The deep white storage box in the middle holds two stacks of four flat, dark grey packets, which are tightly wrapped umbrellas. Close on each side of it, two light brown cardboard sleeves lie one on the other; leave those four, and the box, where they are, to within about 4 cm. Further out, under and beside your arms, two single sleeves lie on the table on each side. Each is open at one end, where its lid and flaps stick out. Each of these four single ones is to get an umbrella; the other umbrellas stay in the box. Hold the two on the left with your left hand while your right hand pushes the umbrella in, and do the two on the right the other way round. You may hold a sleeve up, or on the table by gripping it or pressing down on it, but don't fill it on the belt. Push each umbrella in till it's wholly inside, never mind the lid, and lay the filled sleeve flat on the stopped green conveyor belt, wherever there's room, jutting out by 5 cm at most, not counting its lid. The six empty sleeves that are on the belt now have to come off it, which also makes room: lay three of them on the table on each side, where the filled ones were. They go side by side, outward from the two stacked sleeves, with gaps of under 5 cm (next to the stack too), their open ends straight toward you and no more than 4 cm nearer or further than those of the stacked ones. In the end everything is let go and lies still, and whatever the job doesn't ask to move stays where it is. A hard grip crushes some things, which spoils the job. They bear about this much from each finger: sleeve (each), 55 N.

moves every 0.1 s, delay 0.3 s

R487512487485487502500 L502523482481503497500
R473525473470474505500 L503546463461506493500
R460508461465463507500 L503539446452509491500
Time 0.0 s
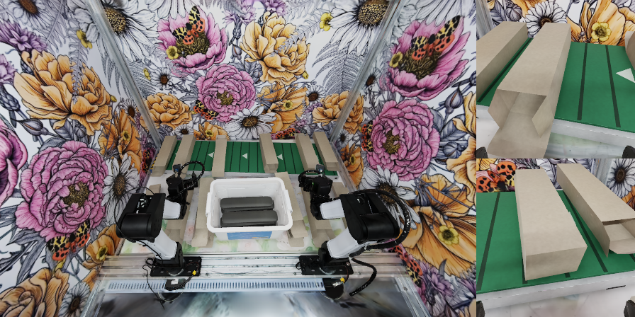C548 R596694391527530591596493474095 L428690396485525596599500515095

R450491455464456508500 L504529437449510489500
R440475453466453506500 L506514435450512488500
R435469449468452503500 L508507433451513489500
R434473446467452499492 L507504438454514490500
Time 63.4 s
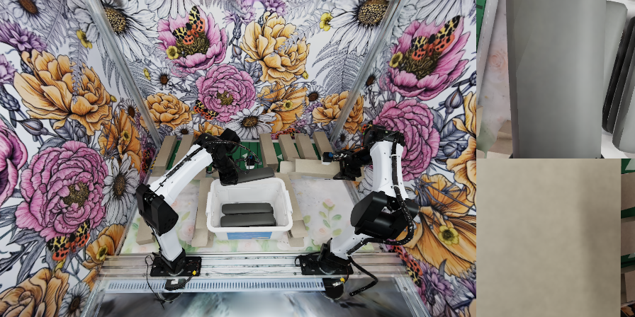C548 R600658371470591529516475596070 L494662365527595512521506402046

R497501498 L500498500
R498500499
hold
hold
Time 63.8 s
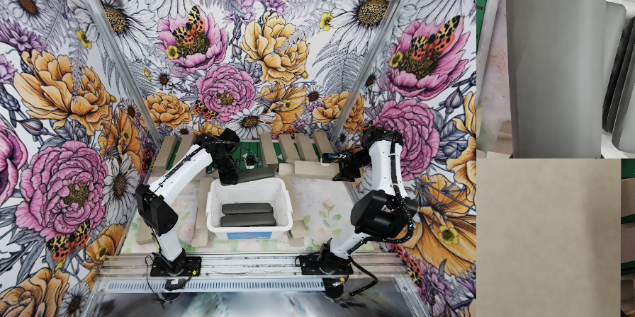C548 R599659369468591525514479597070 L494662365528595513521507402046

hold
hold
hold
L504498505503502498490
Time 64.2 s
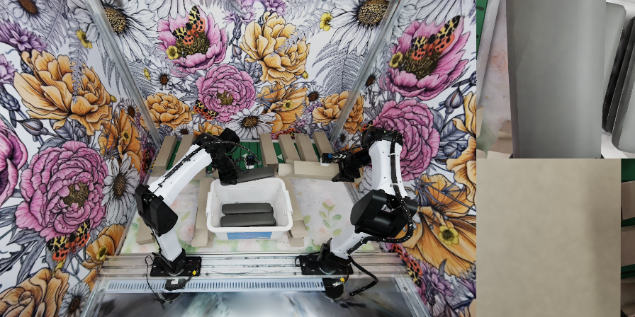C548 R598659369467591524514479597070 L494662365528595513521507402046

L507496509506504497490
R494500501500497500500 L509496507506505497490
R488500502500495500500 L510497504505505498490
R481500503500492500500 L510499498503505499490
R477500502500491500500 L510500495502505499490
R476500501500491500500 L511500493502506499490
R476500501500491500500 L511500493502506499490
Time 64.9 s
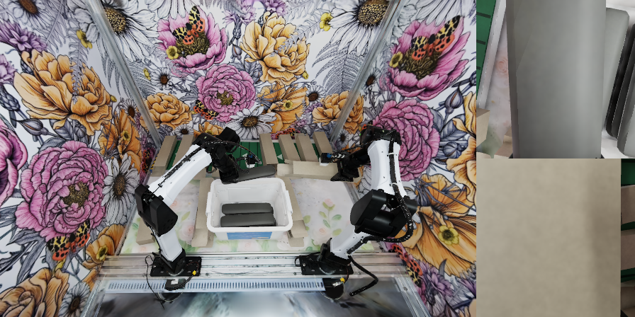C548 R596659370466591523510479597070 L495661367530594515520509402046

R476500500500491500500 L511501493501506500490
R476500499500491500500 L511502492501506500490
R477500499500491500500 L511502492501506500490
R478500498500492500500 L511502493501506500490
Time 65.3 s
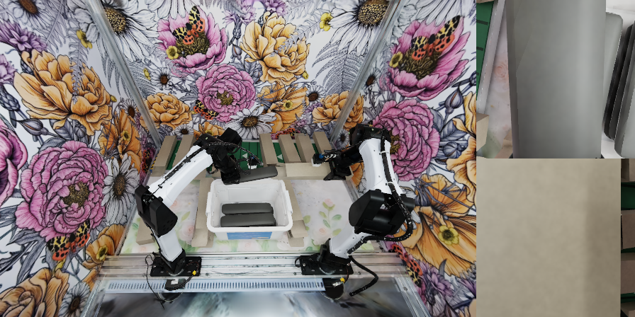C548 R587659370464591519500479598070 L498660365531594515517510402046

R484500498500494500500 L508502495501505500490
R488500499500495500500 L507502496501504500490
R494500499 L505502498501503500490
R497500499 L505502498501503500490
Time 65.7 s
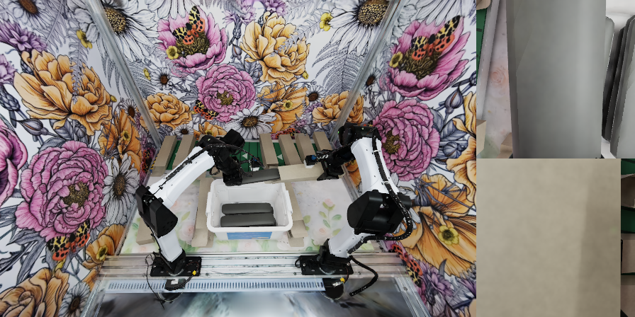C548 R580659370462591516490479597070 L500660363531594514514510401046

L505502499
L505502499
L504502499
L502502500
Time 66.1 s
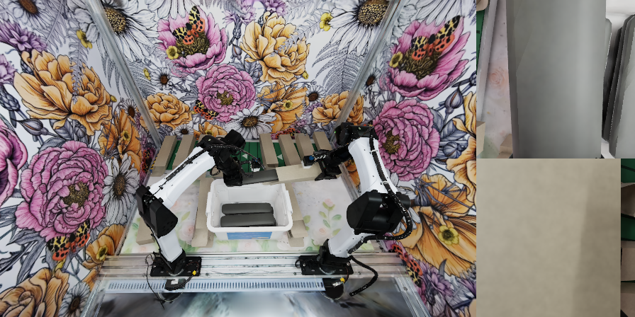C548 R579659370462591515489479597070 L500660362531594514513510401046

L501503501
L500503500
L499503500
L499503499
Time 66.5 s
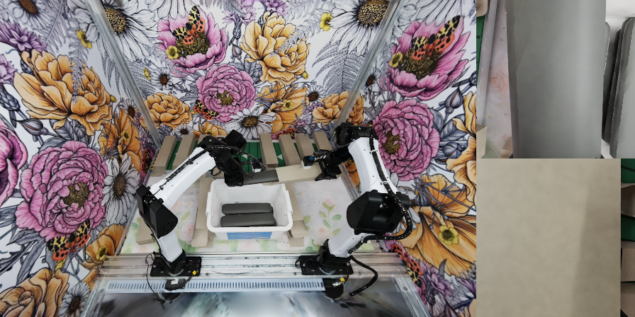C548 R579659370462591515488479597070 L501660362532594514511511401046

L499503499
L499502500
hold
hold
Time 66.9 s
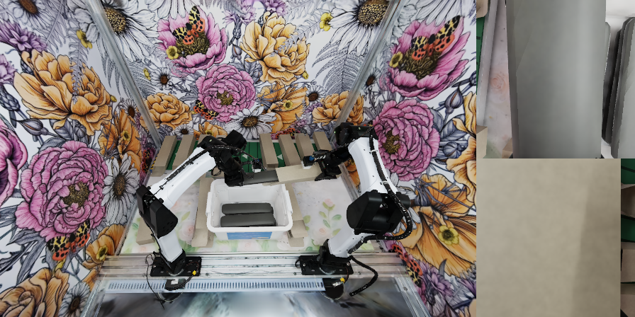C548 R579659370462591515488479597070 L501661362532594514511511401046

hold
R499504501501500501500 L508502500500499501490
R498507502501500502500 L517503501500498502490
R498512502501499503500 L528506501499498503490
R499514503501499503500 L534508504498496503490
R500514503501499504500 L535511505497495504490
R501514503502499504500 L534511503497495505490
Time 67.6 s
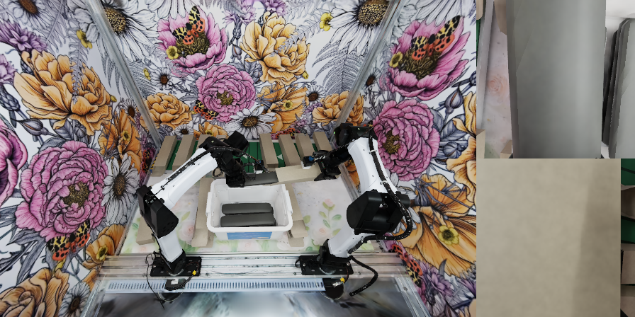C548 R578661370460591514488480597070 L506661361532594514509512401046

R501515503501499504500 L533510503497495505490
R502515502501500503500 L532510502497495505490
R502512501500500502500 L528509503497495504490
R502511500 L525509503497496504490
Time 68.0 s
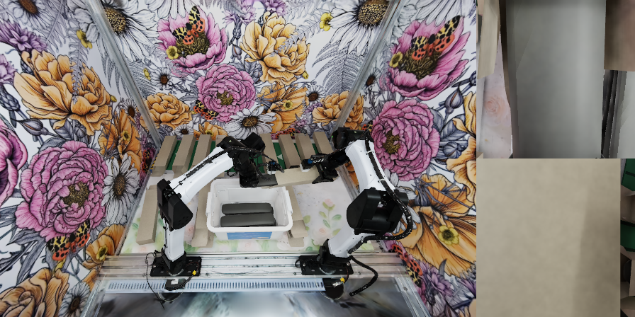C548 R577666370457590511486481597070 L519664362530595512509510401046

R502506501 L517507504498496502490
R503504501 L512504506499497501490
R502502500 L508502503499498500528
L507502503500498500528
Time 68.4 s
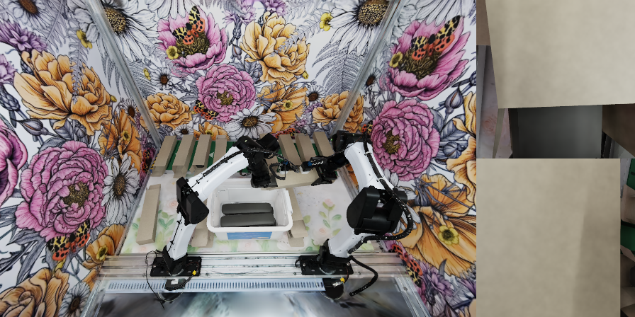C548 R578668370456589511487481597070 L528666364528595511510509401046

L506503502500499500519
L503507501
L511494510503501484500
L519480519508504468500
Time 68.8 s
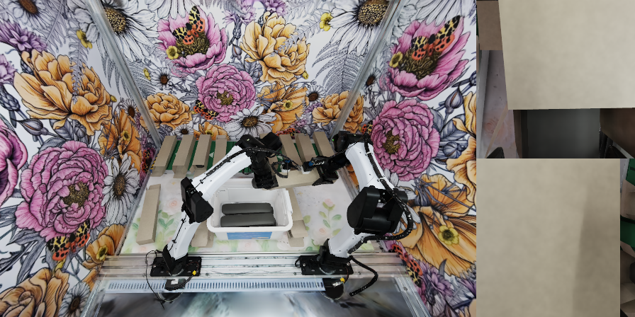C548 R579668370456589512486481597070 L529664364529595512511509401072

R497503500500501504500 L506469515510506456500
R495505501500500507500 L493453514513508450500
R496507501500500510500 L479449508514508448500
R497507501500499510500 L476449503514510448500
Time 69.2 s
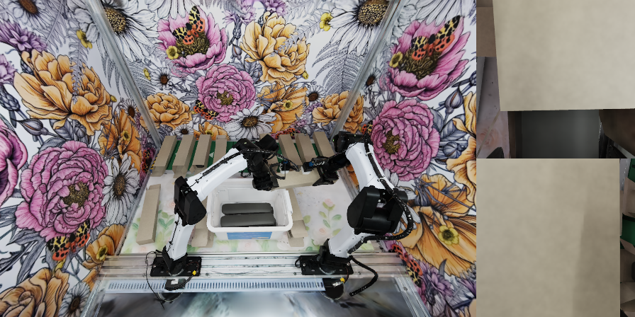C548 R579669370456589511487481597070 L529667364544589511511507401072

R497508501499499511500 L474462496512510453500
R496508500499499511500 L472472493510510457500
R498506500499499508500 L475490491505507469492
R498504500499499505500 L478503490500504479492
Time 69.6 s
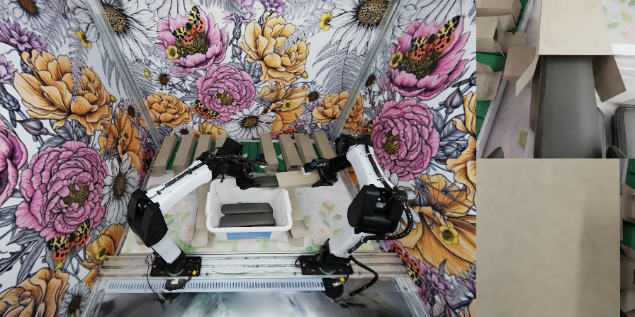C548 R579672370449585511489481597070 L516658364579559516513510401072

L490500493499503487484
L496497497500502492484
L499492501501501495484
L498494502501500497484
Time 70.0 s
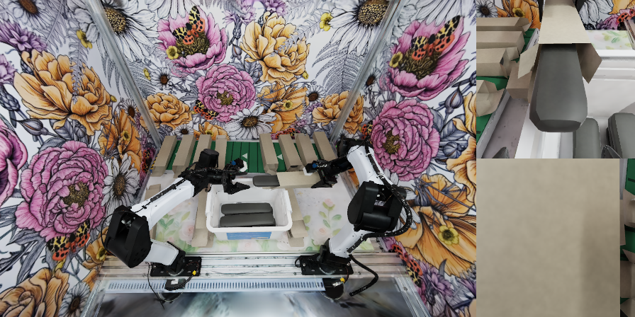C548 R579673370444582510489481598070 L508661361591539514512507401060

L497497502500499498484
L496498502499499499484
L497499501499499499484
L498501500499499500484
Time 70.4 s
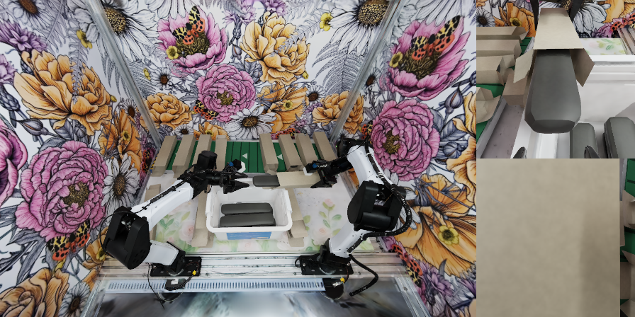C548 R578673370444582510489481597070 L509659361593535512510508401035

L499502499499499500486
L499502500499500500489
L500501500500500500492
L500501501500500500495
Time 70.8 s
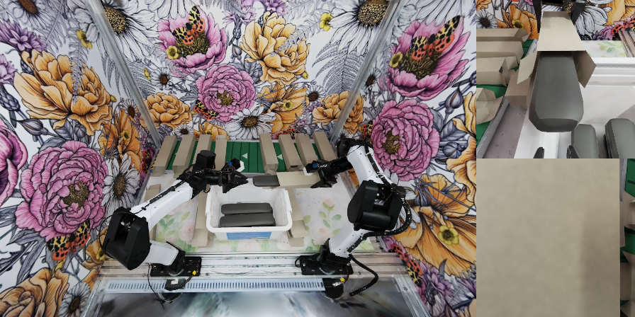C548 R578673370443582510489481598070 L508658361593534513511508401011

hold
hold
L503504502500499500500
L506507503501498499500
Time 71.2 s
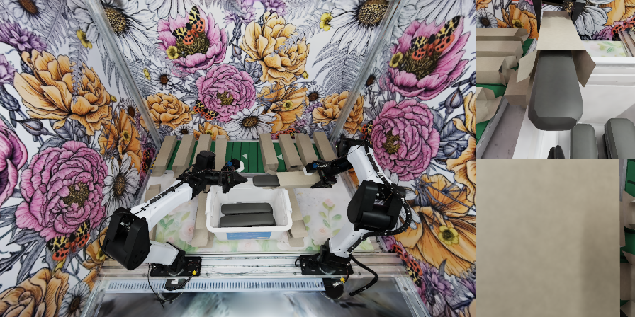C548 R578673370443582510489481598070 L508658361593534513511508401000

L510510503
L512512504
L516509505501498499500
L517509506
R499499501 L522505507500497501500
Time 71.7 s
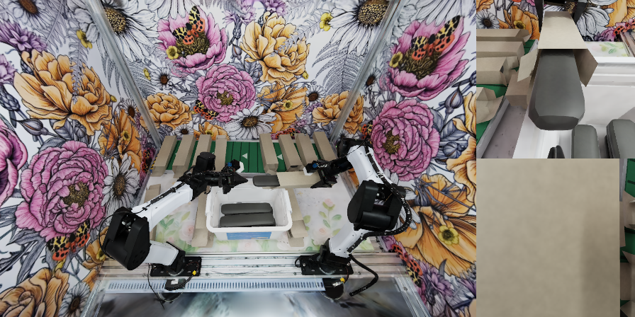C548 R578673370443582510489481598070 L509660361594532514512508401000

R498499501 L526501508501497501500
R497500501501499500500 L531501508501497503500
R496500501 L535498510501497503500
R495500501501498499500 L539500509501497504500
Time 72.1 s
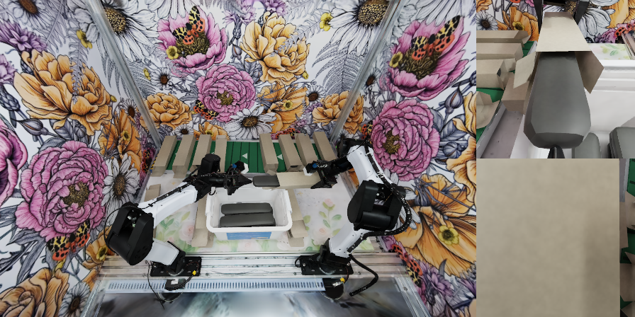C548 R578673369443582509489482598070 L514663361594533514512507401000

R495500500501497499500 L539503508500497505500
R494500500501497499500 L539504507500497505500
R494501500501497499500 L538504508500496505500
R494501500501497498500 L535505507499497505500
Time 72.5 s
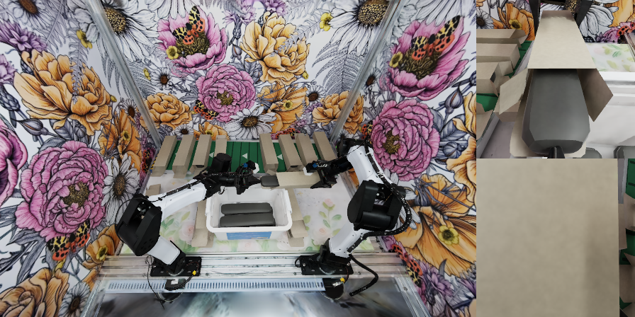C548 R578673369442581509490482598070 L525663362593535514512508401000

R495501500501497498500 L533505506499497505500
R496501500501497498500 L530504506499497505500
R498501500501497498500 L527504505500497504500
R498501500502498498500 L522505503500499503500
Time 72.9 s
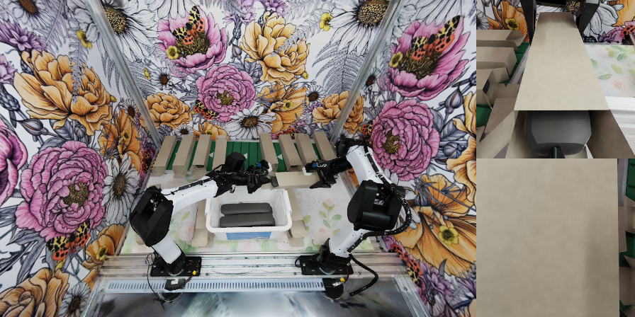C548 R577673370442581509489482598070 L534664363591538514512508401000

R498501500501498498500 L517505501
L514506500
R498500499 L513505500
R498500499 L513505500
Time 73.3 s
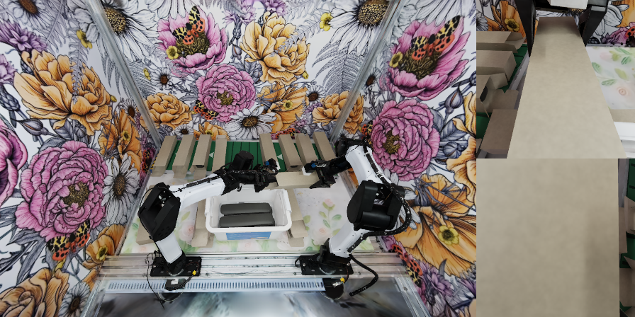C548 R577673370442581508489482598070 L540664365591540515513508401000

R498500499 L513505500
R498500499 L513505499
R498500499 L513505500
R498500499 L513506500
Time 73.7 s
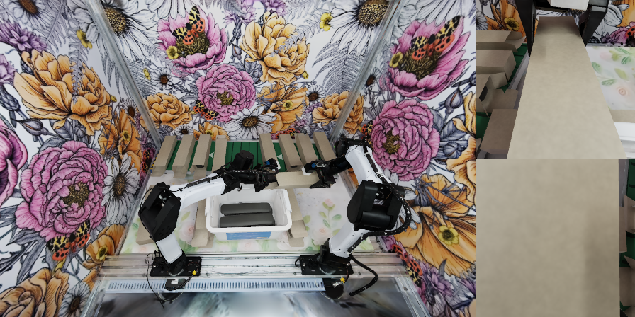C548 R577673370443581509489482598070 L540664365591540515513508401000

R498499499 L513505499
R498499499 L498506496499501503504
R498500499 L484507493498503504500
R498499499 L465503490497501505500
R499499499 L448499487496501506500
R505492497499501500500 L433493491497493508540
R510484496497502501500 L426491494499487510540
R509475507498507500500 L419501492497480514540
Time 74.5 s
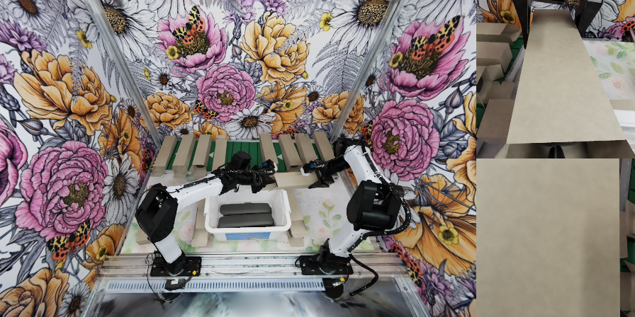C548 R575673370443582507486482597070 L535665363589543513512505401000

R507470518500511500500 L414511493494473518540
R496471537504522499500 L411518492492469520540
R486474551505531498500 L408521492490467521529
R470485560504541498500 L408520491489467519513
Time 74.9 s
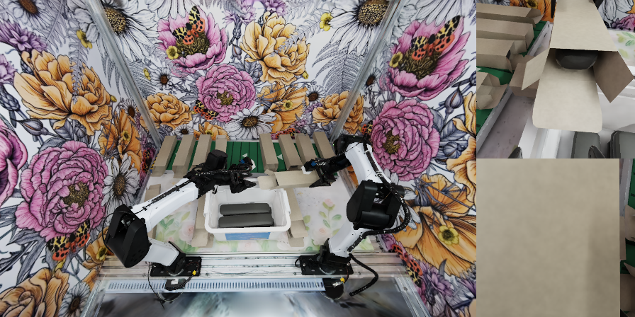C548 R576668370442581508487482598070 L508658361583548529530505405066

R462490567504548498500 L408519491489467518505
R461494569504554498500 L410520490488468517500
R464497570503557498500 L412520489488469516500
R468501569503558498500 L414526488487470515500
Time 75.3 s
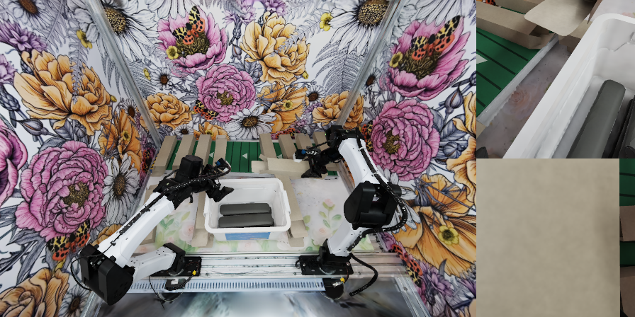C548 R564665382448583520511484598070 L480658360562559552559508420094

R470507568502558498500 L417528487487471514500
R473509564502558496500 L420532488486472512500
R474507558503557495500 L422536489485473511500
R476504552505556496500 L422538491486473510500
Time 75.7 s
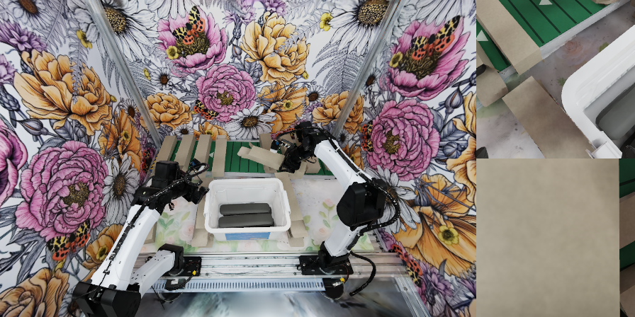C548 R549669391463588530545489589070 L456661359537568563581509442094

R478505546505556496500 L422538492487473510500
R479511544506554497500 L422540492486473508500
R479516544508552498500 L422537494487473508500
R483521543510545500500 L424533495488474507500
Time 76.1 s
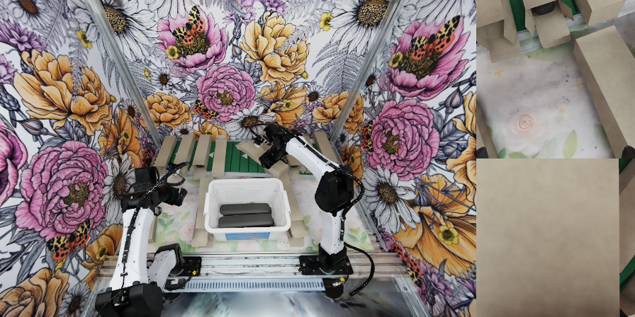C548 R532678402487593534581490558070 L426671356506578562597511477094

R486523543512539501500 L427530496489474506500
R493519544514530502500 L443525497490480504500
R497514546515522503500 L457520498491485502500
R504509536513515501500 L477511499494492501500
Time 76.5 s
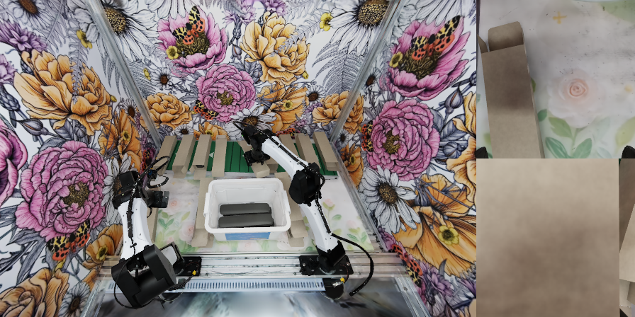C548 R521687410501594535595488528070 L405682354489586550599511503094

R508504529511510500500 L488502500497496501500
R510496525510507500500 L494495501
R509493525511507500500 L494494501
R508490525512506500500 L495494501
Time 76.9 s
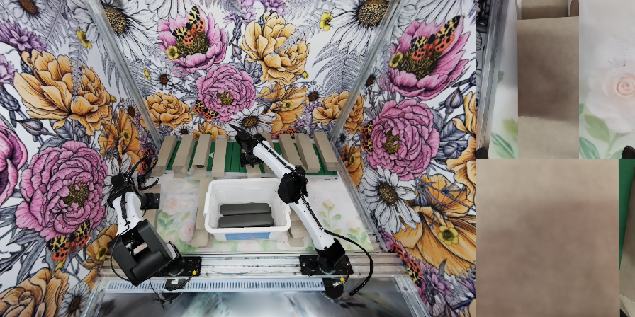C548 R517697415506593535599489513070 L394690353484590540598511516094

R507490524512506500500 L495494501
R507490524512506500500 L495494501
R506485525512506500500 L495495500
R506483523512506500500 L497498499
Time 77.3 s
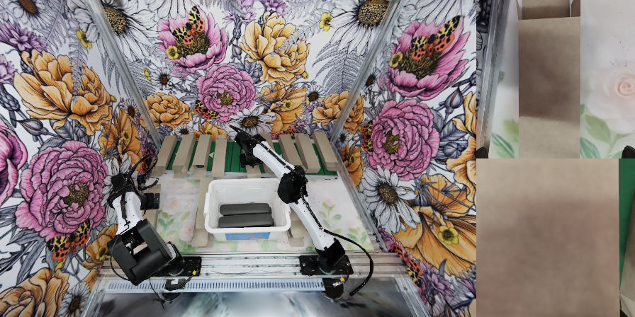C548 R517700415506594534599489513070 L394690353483590540598511516094

R506485520510505500500 L499501498
R506495513506503499500 L501503497
R503499506 L501502498
R500500502 L501501498
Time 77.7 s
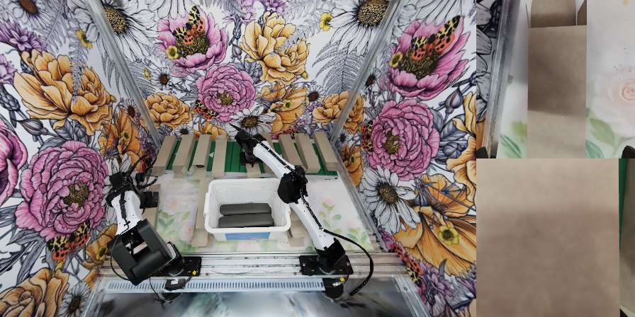C548 R518696420507591541599489508070 L392689354481590540598513517094

R498502499
R498502498
R498501497
R499501498
